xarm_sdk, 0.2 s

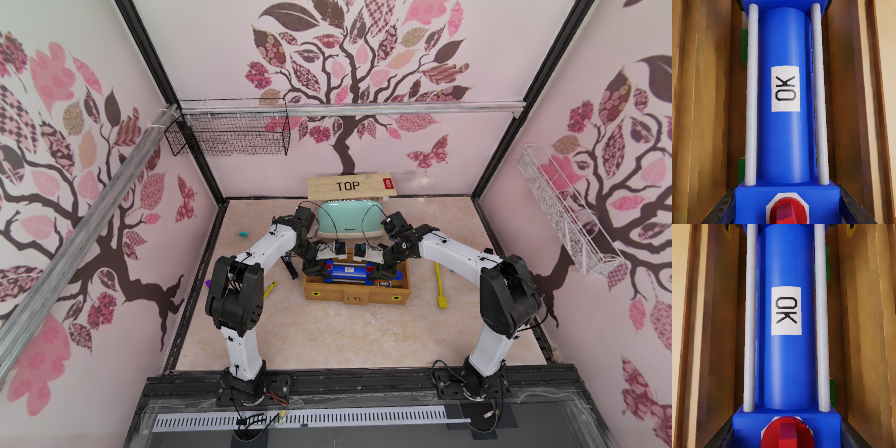R 315 -46 106, 4 54 -84, 100 -9 -1, 54. L 327 94 109, -5 -55 -84, -100 9 1, 54. Camera -128 71 888, 64 -1 -77, -2 -100 -1
right.set_servo_cartesian([314.7, -45.9, 105.9, -179.5, -32.5, 84.8])
right.set_gripper_position(501)
left.set_servo_cartesian([326.9, 94.2, 109.3, 179.5, -33.3, -94.6])
left.set_gripper_position(503)

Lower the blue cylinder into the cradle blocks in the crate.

right.set_servo_cartesian([318.1, -45.7, 94.8, -179.7, -32.9, 84.8])
right.set_gripper_position(387)
left.set_servo_cartesian([329.0, 94.6, 95.2, 179.7, -33.2, -94.6])
left.set_gripper_position(386)
